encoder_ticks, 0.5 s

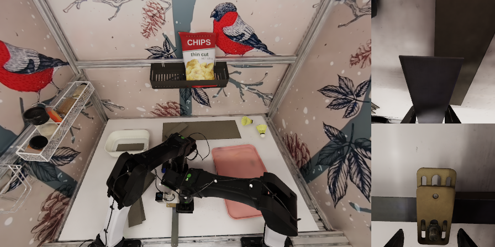R joints 65 105 77 -53 -2 -26, 157 33 65, 2 16 -99, 100 0 2, 54. L joints -41 123 100 -82 7 -41, 253 61 62, -26 9 -96, 1 -100 -9, 27. Camera -62 18 811, 68 -1 -73, -2 -100 -1
2790,3247,2922,1451,2022,1748,54,1585,3447,3183,1120,2125,1583,27

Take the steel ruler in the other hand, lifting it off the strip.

2693,3188,2858,1470,2040,1880,66,1708,3325,3033,1138,2089,1701,13
